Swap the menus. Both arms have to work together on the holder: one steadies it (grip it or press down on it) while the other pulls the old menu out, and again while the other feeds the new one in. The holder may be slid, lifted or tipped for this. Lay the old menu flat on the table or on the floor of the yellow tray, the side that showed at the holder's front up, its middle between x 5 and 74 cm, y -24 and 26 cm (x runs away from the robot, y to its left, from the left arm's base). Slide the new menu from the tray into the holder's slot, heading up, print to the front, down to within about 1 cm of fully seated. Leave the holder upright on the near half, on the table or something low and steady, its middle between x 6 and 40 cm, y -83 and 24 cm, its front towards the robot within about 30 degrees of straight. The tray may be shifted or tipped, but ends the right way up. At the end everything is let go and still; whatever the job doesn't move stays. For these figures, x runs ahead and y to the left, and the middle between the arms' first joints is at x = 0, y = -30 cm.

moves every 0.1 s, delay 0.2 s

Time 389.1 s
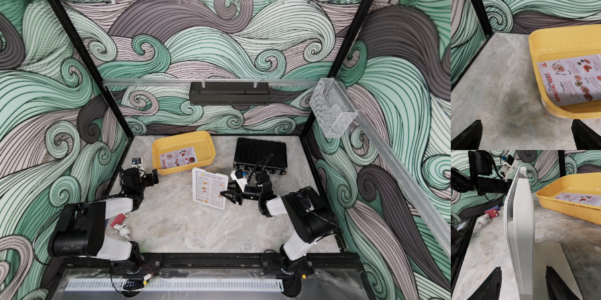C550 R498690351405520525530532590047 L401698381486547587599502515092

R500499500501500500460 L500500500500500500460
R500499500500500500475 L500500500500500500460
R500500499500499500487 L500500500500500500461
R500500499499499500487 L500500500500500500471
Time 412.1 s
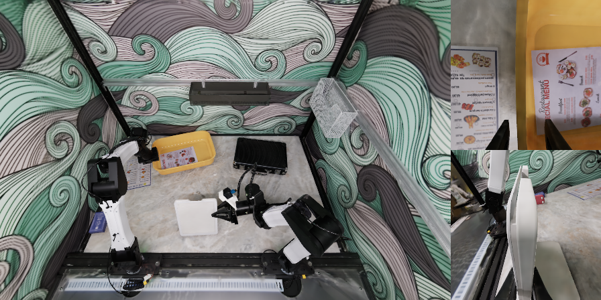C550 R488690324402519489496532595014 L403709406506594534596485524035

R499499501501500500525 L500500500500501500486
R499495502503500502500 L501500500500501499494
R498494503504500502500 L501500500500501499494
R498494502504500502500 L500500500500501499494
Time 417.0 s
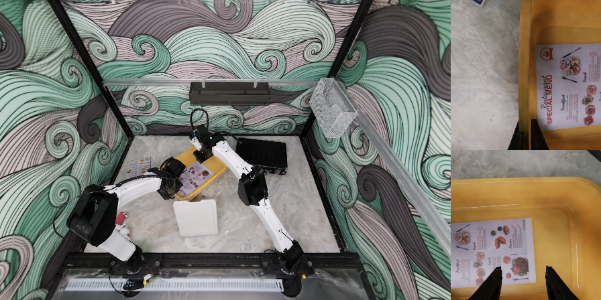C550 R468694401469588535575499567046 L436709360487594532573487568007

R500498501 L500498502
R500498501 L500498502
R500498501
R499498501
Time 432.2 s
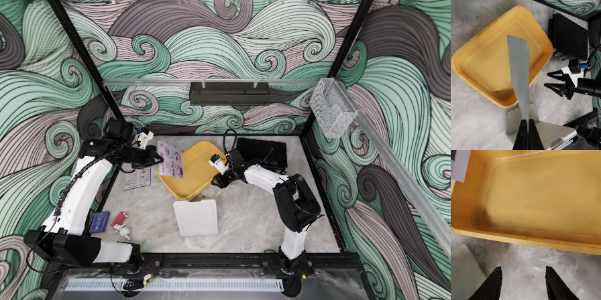C550 R492697363435574520557529577046 L440646359550575543586456476001

R512466433512474535500 L520459477548550518500
R506463433514472537500 L520459476550549518500
R502460434516470539500 L519459474551548519500
R497460443516472535500 L518460472553546519500
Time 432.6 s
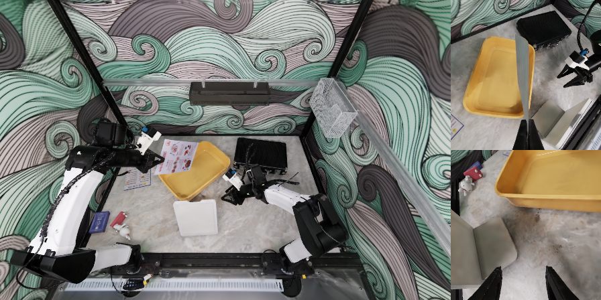C550 R502696343416553510535540585046 L444637352559566546567492426001

R495462452516475531500 L518460470554545519500
R493466467514481523500 L517460468556543519500
R492471478512486517500 L516462467556542519500
R493475487509491512500 L515464466556540519500
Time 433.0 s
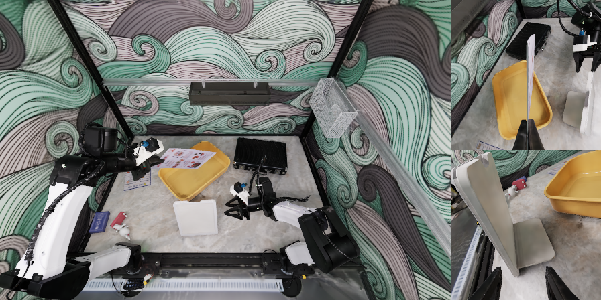C550 R502693329404529495507539592046 L447628344567556549527543414001

R495480490507493509500 L514465466556539519500
R497484491505494506500 L513469468552535517500
R498486492504495505500 L512472470548531514500
R498488492503495504500 L510476475538524510500
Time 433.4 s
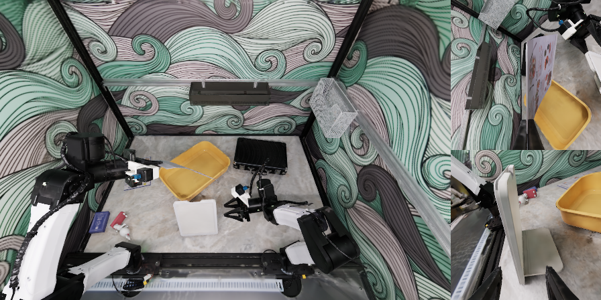C550 R501690328403523493501534594046 L450619336574546549486582444001

R498488493503495504500 L508480480530519507500
R498490493503496504500 L506486487519513504500
R498493496502497503500 L505489492511509501500
R499496498 L505491495506506499500
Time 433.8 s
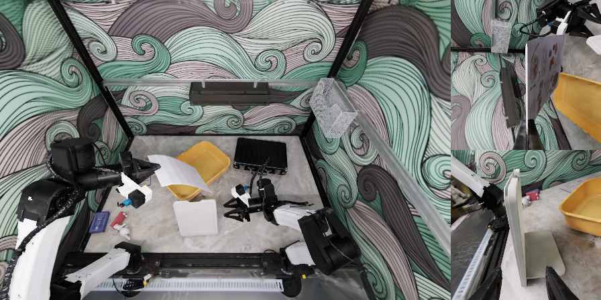C550 R500688327403521491498533594046 L451614330578539548470592475001

L504492496504504498500
L504492496502504497500
L504492496502503497500
L503493497501503497500
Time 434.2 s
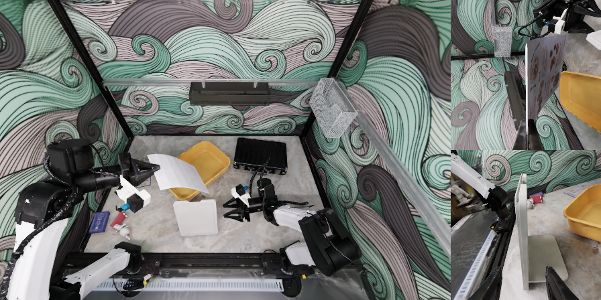C550 R500686326402519489495531595046 L451614329579538547467592482001

L502494498
L501496498
L500497499
L500498500
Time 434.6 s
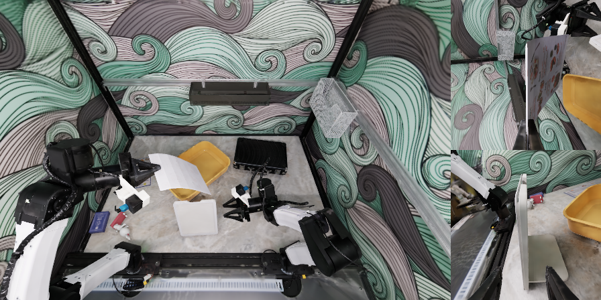C550 R500686326402518489495532595046 L453612329582536545468593484001

hold
hold
hold
hold
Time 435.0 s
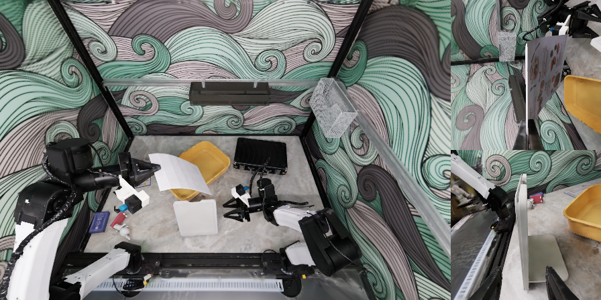C550 R500686326402518489495532595046 L453612328582535545469594485001

hold
hold
R497502500
R494502499
R485504498
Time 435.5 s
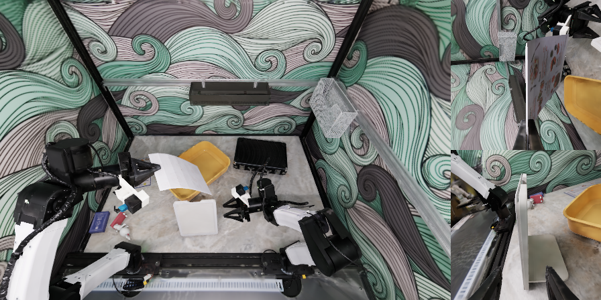C550 R500686326402518489495532595046 L453612328582535545469594484001

R479506499
R475507500500503499500
R474505502501504500500
R479502505502505500500
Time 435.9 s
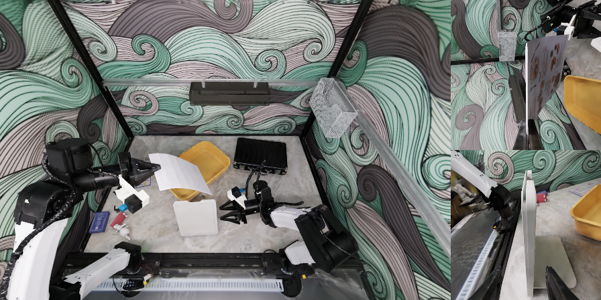C550 R494688323403519486493533594046 L453612328582535545469594484001

R484501507502505501500
R491499509502505501500
R494500508501504501500
R497500506501503500500
